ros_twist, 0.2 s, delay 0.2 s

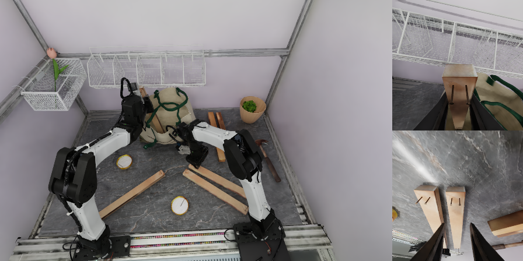R 306 -95 61, -9 -12 -99, 80 -60 0, 45. L 548 143 287, 99 -5 -15, -2 -98 18, 32. Camera -135 -24 855, 63 -7 -77, -10 -99 2

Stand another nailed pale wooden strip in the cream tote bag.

right_twist: {linear: {x: 0.001, y: 0.002, z: -0.006}, angular: {x: 0.00, y: 0.00, z: 0.00}}
right_gripper: {position: 0.046}
left_twist: {linear: {x: 0.000, y: 0.000, z: 0.000}, angular: {x: 0.00, y: 0.00, z: 0.00}}
left_gripper: {position: 0.000}
